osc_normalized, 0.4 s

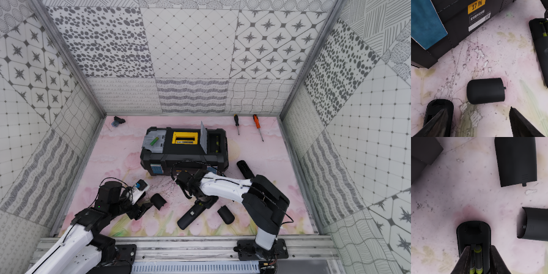R 204 -96 50, 17 -22 -96, -76 -64 2, 20. L 193 180 89, 47 -52 -71, -74 -67 0, 69. Camera -86 -51 896, 60 -4 -80, -3 -100 2

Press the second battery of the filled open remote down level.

[0.003, 0.000, -0.001, -0.008, -0.007, 0.000, 0.54, 0.000, 0.000, 0.000, 0.000, 0.000, 0.000, -0.51]
